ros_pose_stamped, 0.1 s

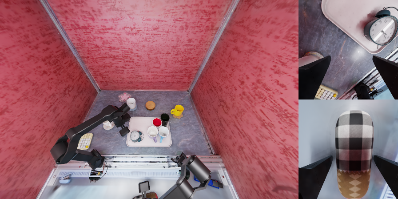R -194 -40 24, -3 15 -99, 98 18 0, 86. L 213 147 126, 1 0 -100, -79 -62 -1, 86. Camera -52 -60 795, 64 -1 -77, 0 -100 1
right_pose: {position: {x: -0.1940, y: -0.0398, z: 0.0243}, orientation: {x: -0.639, y: -0.765, z: -0.048, w: 0.058}}
right_gripper: {position: 0.0860}
left_pose: {position: {x: 0.2133, y: 0.1475, z: 0.1260}, orientation: {x: -0.899, y: 0.438, z: -0.005, w: 0.001}}
left_gripper: {position: 0.0860}

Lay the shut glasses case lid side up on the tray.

right_pose: {position: {x: -0.1938, y: -0.0398, z: 0.0203}, orientation: {x: -0.640, y: -0.765, z: -0.047, w: 0.057}}
right_gripper: {position: 0.0857}
left_pose: {position: {x: 0.2396, y: 0.2100, z: 0.1398}, orientation: {x: -0.945, y: 0.328, z: -0.014, w: 0.002}}
left_gripper: {position: 0.0856}
